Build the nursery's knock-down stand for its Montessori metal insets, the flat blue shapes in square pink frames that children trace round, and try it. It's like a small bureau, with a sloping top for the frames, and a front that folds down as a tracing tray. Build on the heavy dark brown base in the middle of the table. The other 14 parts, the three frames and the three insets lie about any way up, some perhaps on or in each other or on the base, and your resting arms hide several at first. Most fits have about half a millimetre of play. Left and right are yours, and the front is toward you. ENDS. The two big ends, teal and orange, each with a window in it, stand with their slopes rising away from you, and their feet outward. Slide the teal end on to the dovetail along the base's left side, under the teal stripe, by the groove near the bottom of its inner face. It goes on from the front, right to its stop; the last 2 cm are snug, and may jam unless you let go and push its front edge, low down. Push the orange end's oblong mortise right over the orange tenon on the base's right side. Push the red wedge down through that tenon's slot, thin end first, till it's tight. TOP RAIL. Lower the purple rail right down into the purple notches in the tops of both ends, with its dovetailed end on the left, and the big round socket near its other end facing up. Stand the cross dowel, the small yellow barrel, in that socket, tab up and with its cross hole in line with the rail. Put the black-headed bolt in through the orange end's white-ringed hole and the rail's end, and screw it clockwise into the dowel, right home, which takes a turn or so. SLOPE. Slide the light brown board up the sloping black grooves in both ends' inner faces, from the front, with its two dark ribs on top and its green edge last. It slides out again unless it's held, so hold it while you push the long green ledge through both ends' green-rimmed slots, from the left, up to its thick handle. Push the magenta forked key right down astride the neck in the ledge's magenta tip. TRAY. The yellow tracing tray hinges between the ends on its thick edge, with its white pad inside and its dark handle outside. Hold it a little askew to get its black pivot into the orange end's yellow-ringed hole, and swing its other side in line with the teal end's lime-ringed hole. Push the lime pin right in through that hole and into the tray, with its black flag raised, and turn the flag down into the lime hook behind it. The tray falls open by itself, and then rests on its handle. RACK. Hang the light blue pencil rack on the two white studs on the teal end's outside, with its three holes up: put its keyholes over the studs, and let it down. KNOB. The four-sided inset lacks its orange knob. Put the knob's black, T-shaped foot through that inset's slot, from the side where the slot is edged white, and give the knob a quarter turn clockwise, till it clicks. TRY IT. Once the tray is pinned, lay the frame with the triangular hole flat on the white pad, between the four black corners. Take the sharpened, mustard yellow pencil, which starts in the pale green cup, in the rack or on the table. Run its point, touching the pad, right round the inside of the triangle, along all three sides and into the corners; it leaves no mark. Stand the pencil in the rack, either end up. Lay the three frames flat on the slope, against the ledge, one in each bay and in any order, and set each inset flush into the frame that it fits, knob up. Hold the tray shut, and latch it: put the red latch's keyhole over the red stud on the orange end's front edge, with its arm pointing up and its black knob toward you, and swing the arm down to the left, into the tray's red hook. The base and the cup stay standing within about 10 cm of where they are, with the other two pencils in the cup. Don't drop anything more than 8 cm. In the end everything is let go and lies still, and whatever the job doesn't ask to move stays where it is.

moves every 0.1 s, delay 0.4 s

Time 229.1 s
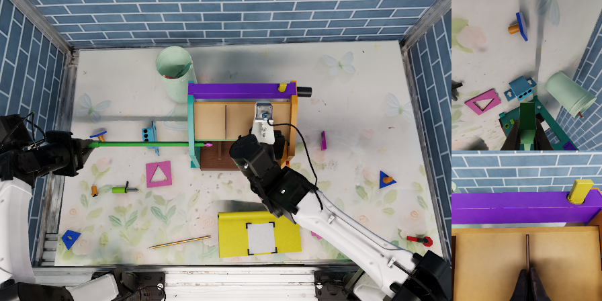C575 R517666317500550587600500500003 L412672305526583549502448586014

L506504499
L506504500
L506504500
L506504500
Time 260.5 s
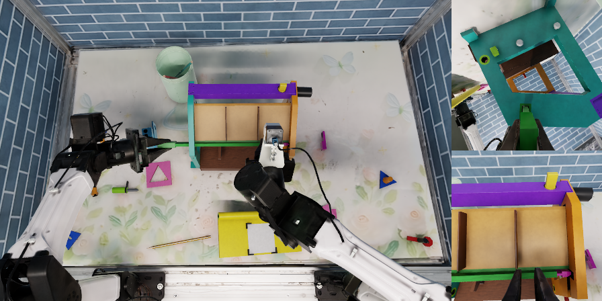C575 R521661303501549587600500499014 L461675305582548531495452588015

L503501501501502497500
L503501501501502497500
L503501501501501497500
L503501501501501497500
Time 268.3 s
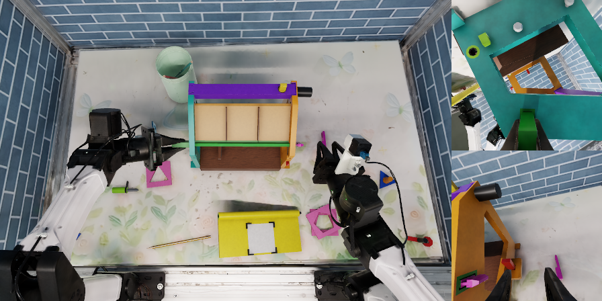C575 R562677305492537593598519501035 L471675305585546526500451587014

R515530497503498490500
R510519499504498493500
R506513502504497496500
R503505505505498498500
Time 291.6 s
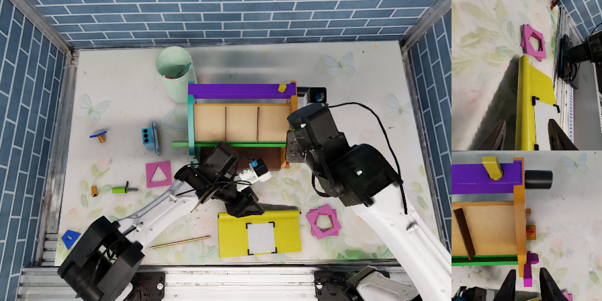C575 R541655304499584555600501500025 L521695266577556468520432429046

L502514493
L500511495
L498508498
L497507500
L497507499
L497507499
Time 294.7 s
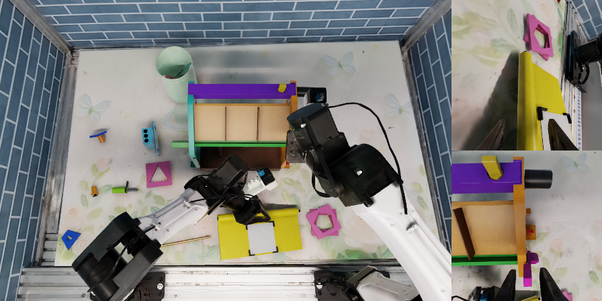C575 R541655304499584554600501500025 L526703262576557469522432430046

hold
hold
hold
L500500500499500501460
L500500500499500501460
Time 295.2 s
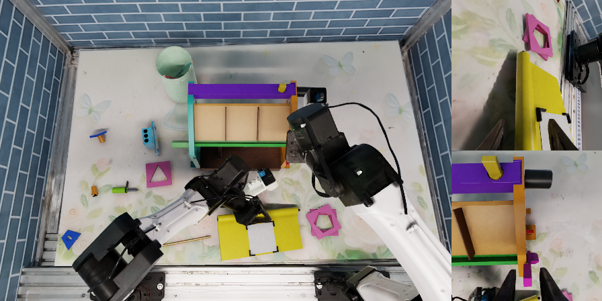C575 R541655304499584554600501500025 L526704262576557469522432430046

L500500500500500501475
L500500500500501500481
L500500500500501500481
L500500500499501500481
hold
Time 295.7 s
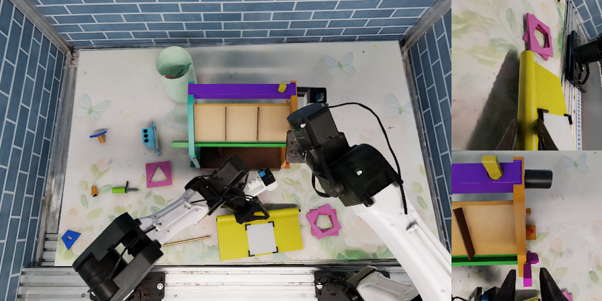C575 R541655304499584554600501500025 L526704262576557469522432430020

hold
hold
hold
hold
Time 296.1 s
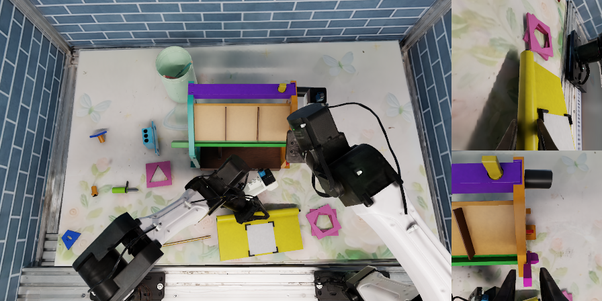C575 R541655304499584554600501500025 L526704262576557469522432430020

R499500500 L502480497498501498490
L504460495497501496490
R494493493502499503500 L496445503491495499490
R489487486504498507500 L490430514488489500490
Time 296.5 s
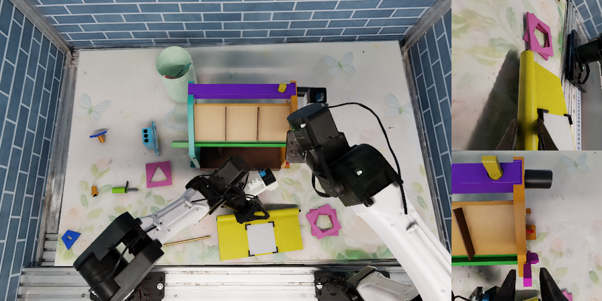C575 R541655304499584554600501500025 L526704262576557468522432430020

R483476472507496512500 L484422518483484502490
R481465462510495517500 L477426519478480505490
R477455453512494522500 L473434514473478507490
R474451450512493525500 L472439508471478508490
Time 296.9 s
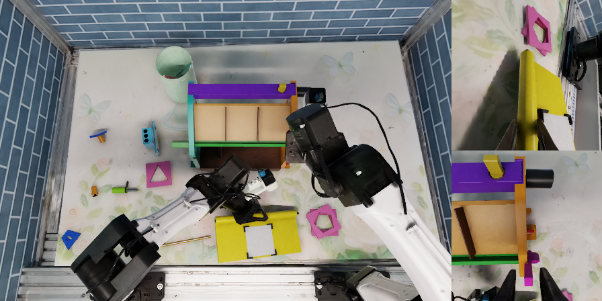C575 R538654302497584555600503502025 L524695263574559467529428437020

R472452448509492527500 L472435508470478507490
R471454448507492528500 L472428510471478505490
R471463446506491530500 L474426510474478503490
R471472443504490532500 L474427507476479502490
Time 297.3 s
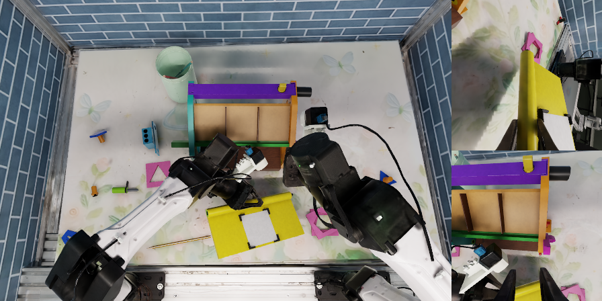C575 R531641286475574563597521513025 L516680270574560471549422461020

R475490449502490530500 L478437502479483500490
R477499458501491528500 L482444500482486499490
R481507470500494522500 L487454497486489498490
R482507477499495519500 L490461497489491497490
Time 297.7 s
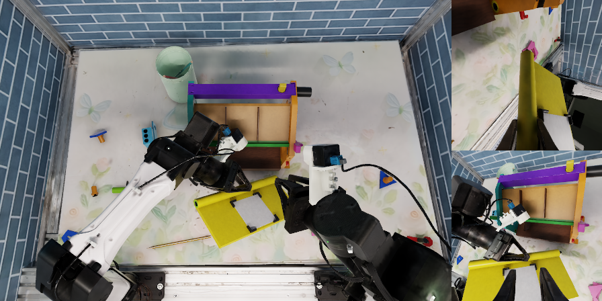C575 R522630266448560561585545529025 L508664278576560475560421490020

R484502489500497515500 L493470497491493497490
R486500496500499512500 L493474498493494497490
R488497503501500509500 L495478499495495497490
R489497505501500507500 L496480500496496497490
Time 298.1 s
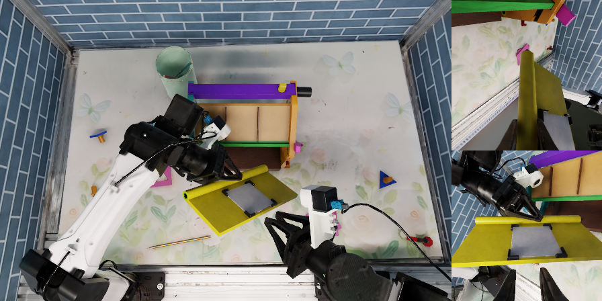C575 R518636254433551554573558535025 L504656280576560477563422506020

R491498506501501505500 L498482500497497497490
R492499506501500504500 L499484500498497496490
R494500504501500504500 L500485500499497496490
R496499503500501504500 L500486500499497496490
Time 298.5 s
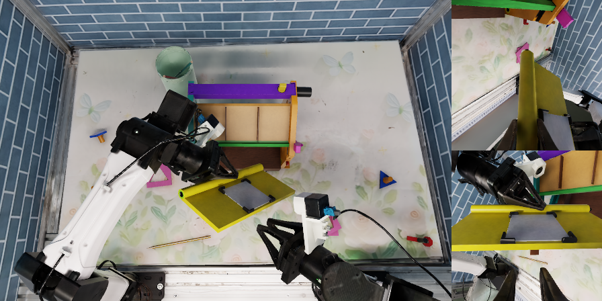C575 R515637253430547554569562536025 L502653280576560477564424511020

R498498502501501503500 L500486499499498496490
R498495502501501504500 L500486500499498496490
R499495503501501504500 L500486499500498496490
R499495503501501504500 L501487499500499496490
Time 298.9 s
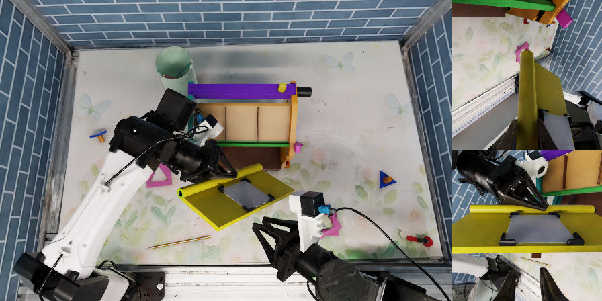C575 R513638254430548553570562536025 L502653280576561477564424512020

R499497502 L501488498501500496490
R500498501 L501489498502500497490
R501498501 L500492499502500498490
L500495500
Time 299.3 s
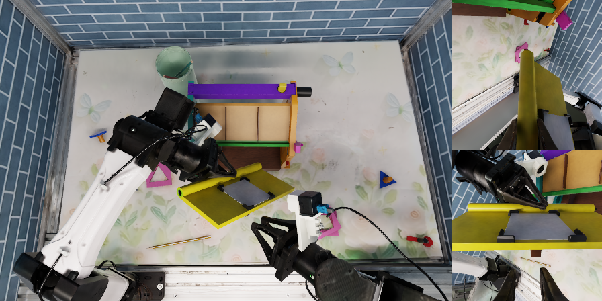C575 R513638254429546553569563536025 L502652280577559477563424515020

hold
L500502501
L500502501
L500502501
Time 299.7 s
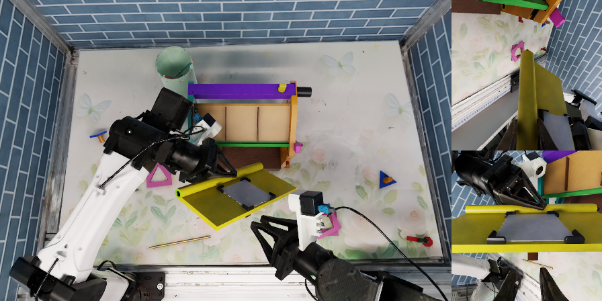C575 R513637255429544554567564536025 L502649280579557478561422514020

L500502501
L500502501
L500502501
L500502501
L500502501
L500502500
L500502500
L500502500
L500502500
L500502500
L500502500
R496507503500500497500 L500502500
R492513507500500496500 L500502500
R493512507500500496500 L500502500
R494508505 L500502500
R496500502 L500502500
R498495500 L500502500
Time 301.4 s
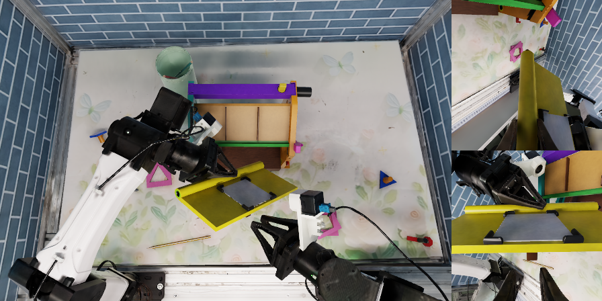C575 R513639256430546554569564535025 L502649280579557478561422514020

R498495501 L500502500
R498495501 L500502500
R498495500
R499496500
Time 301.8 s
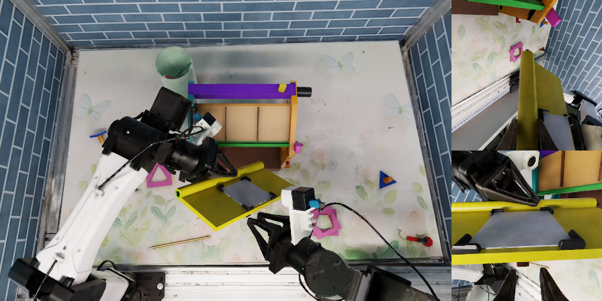C575 R512641256431549554571562534025 L502649280579557478561422514020

R499498500 L500502500
hold
hold
hold
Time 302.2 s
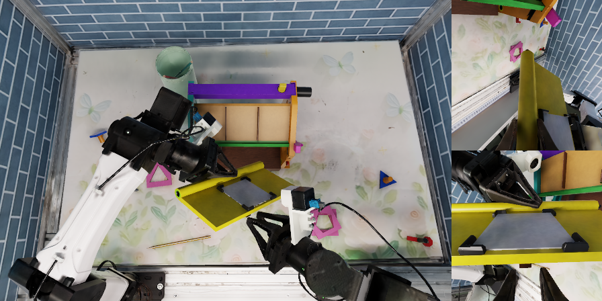C575 R511641257431548554570562536025 L502649280579557478561422514020

hold
R497500501
R494500503499500501500
R492502504
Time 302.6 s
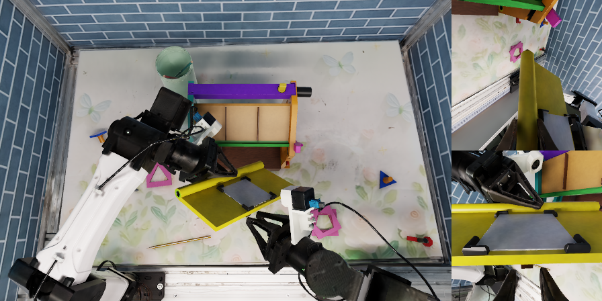C575 R511640257430547554570562536025 L502649280579557478561422514020

R491503505
R492503506
R492504507
R492505507
R492507507
R493507506
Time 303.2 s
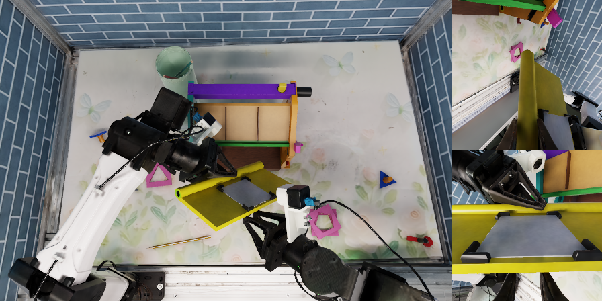C575 R509641258430547554569563536025 L502649280579557478561422514020

R494508505
R496508503
R497508502
R498507502
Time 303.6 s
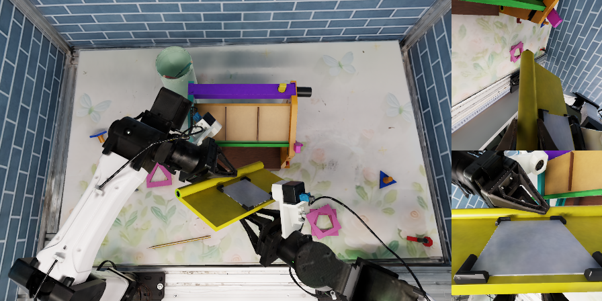C575 R507641260430546554569563536025 L502649280579557478561422514020

R499507502
R499507502
R499507501
R499506501
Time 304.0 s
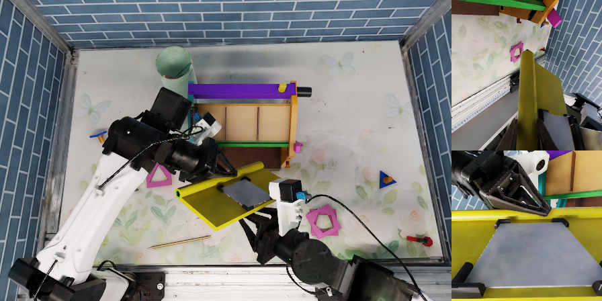C575 R506642260429546554568563536025 L502649280579557478561422514020

R500504500
hold
hold
hold
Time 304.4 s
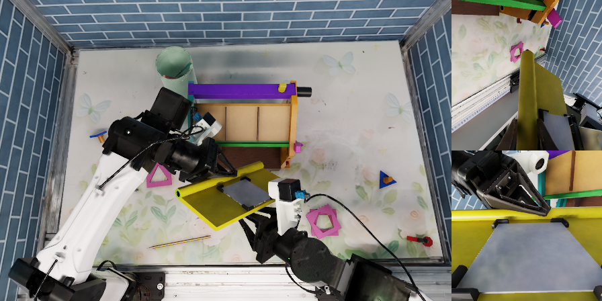C575 R506643260430547554569563536025 L502649280579558478561422514020

hold
R500499500500500499475
R500500500500500499475
R500499500501500500487
R499499500500500500487
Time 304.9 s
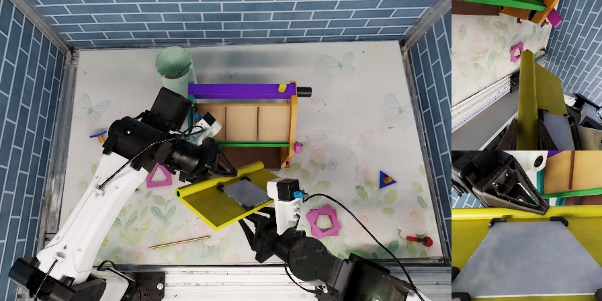C575 R506644260430547553569563536025 L502649280579558478561422514020

R499498500500500500487
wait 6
L500500500501500500514
L499500500501500500509
L499500500501500500507
R501494500
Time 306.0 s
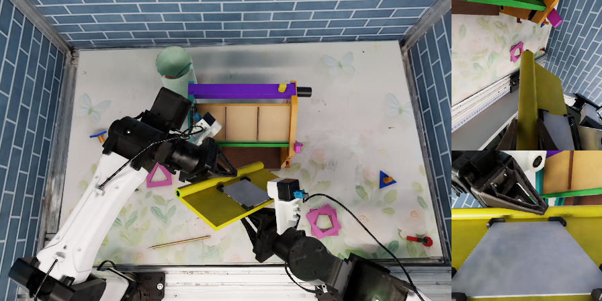C575 R506644260430548554570562535014 L502649280579557478561422514020

R501493500
R501493500 L500498499
R500493500
R500493500
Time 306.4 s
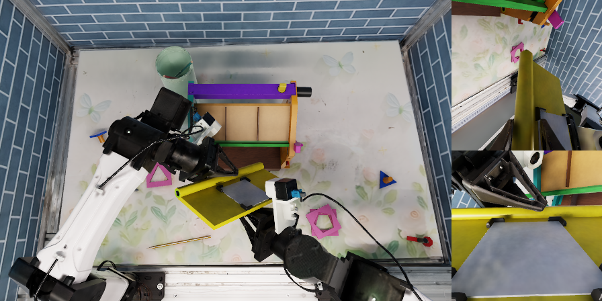C575 R506645261431550553571561535014 L502650280579558478561422515029

R500494500
R500494500
R500495500
R499497500
R499498500
R499498501
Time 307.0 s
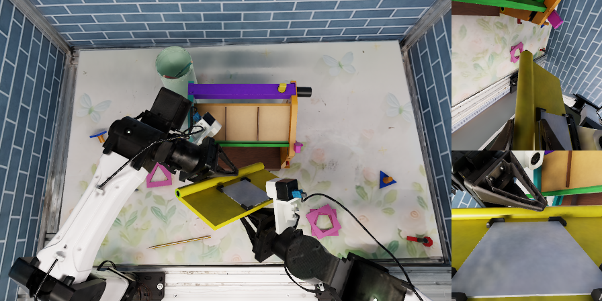C575 R506645260431549553571562535014 L502650280579557478561422515028

R499498501
R499498501
R498498500
R499499501
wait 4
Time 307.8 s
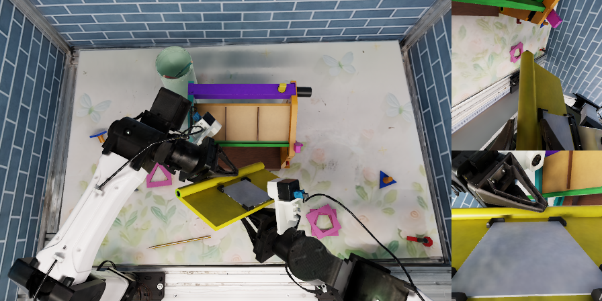C575 R506644260430548554570562535014 L502649280579557478561422514028

hold
L497499501
L493496502500501500500
L492494501
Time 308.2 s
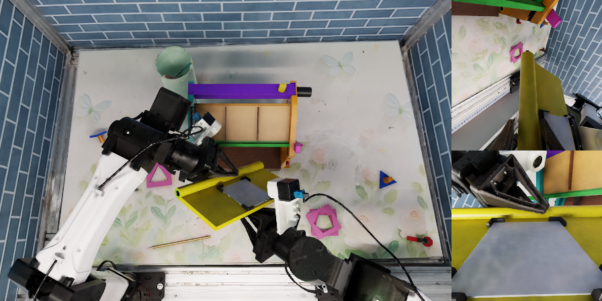C575 R506644260430547554570562535014 L502649280579557478561422514028

L491491503500501499500
L491493503
L491495502497500500500
L489495503497500501500
L486493505497499501500
L487494507497499501500
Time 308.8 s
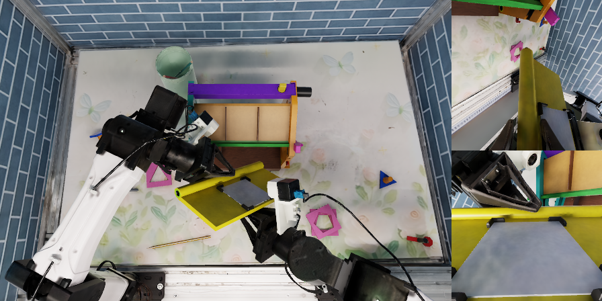C575 R506644260430547554570562535014 L500647280579557478560421512028

L489498507496499501500
L493502506496500501500
L496504505496500501500
L498504505496500500500
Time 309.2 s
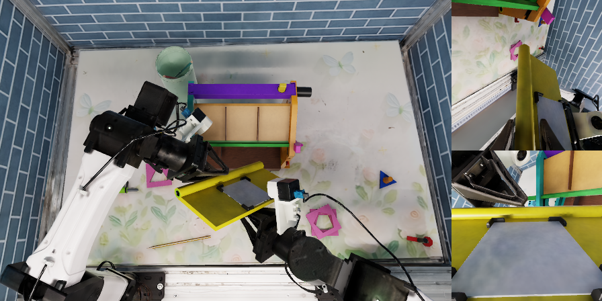C575 R506644260430547554570562535014 L496643281579558480560421511028

L499504505497499500500
L499504505497499500500
L500504505497499500500
L500504505497499500500
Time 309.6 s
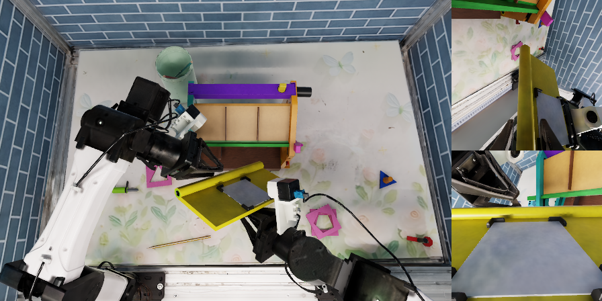C575 R506644260430547554570562535014 L494642281579558479561421511028

L500504505
L500503504
hold
hold
hold
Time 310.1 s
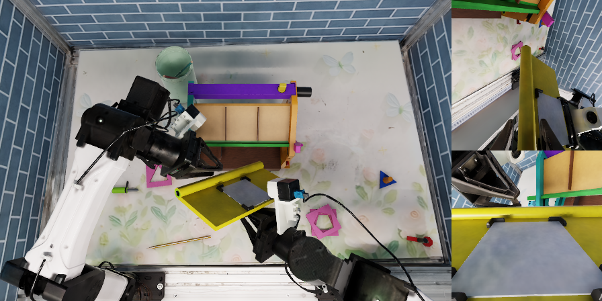C575 R506644260430547554570562535014 L494643282579558479561421513028

hold
hold
hold
R504510494501498491490 L490499502499499503500
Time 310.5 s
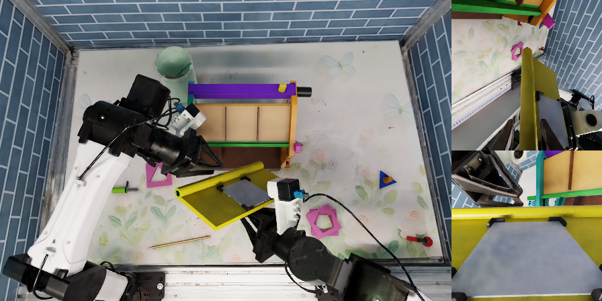C575 R506644260430547554570562535014 L494643283579557479560421513028

R509519489502497483490 L481499505499498505500
R511529485504497474490 L464511507495490510500
R512535481506497467490 L452526505491483516500
R499543489505504473490 L444539501486478520500
R487548498504512480490 L441541497485475521500
R487555512506520484490 L441540498486474521500
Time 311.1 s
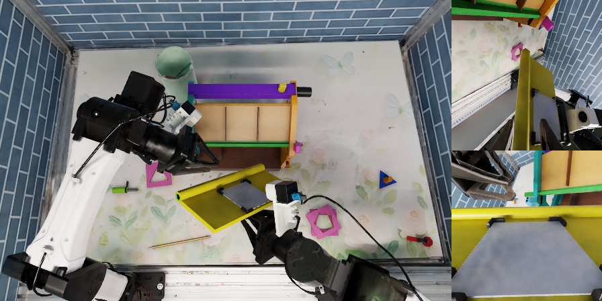C575 R506650256435557551576552538014 L488643286579559482562424520028

R490558521509524485490 L440542500486474520500
R502553530513525484490 L439544501485474521500
R510546535515524483490 L438546501484473521500
R515534533516520484490 L437546498483473521500
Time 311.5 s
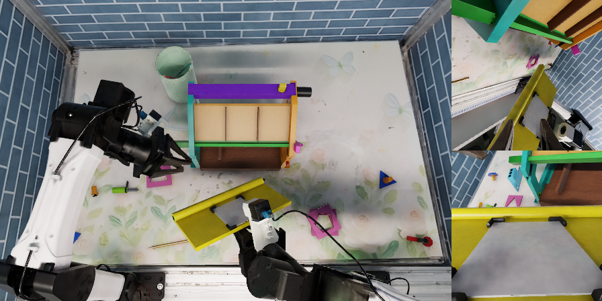C575 R500669253453570554588532535014 L470656286572569489564441549028

R518525530515516485490 L436545496483473521500
R517514524513512487490 L435545494482473521500
R516509521512511489490 L435546492481472521500
R514505517510509491490 L435548491479472520500
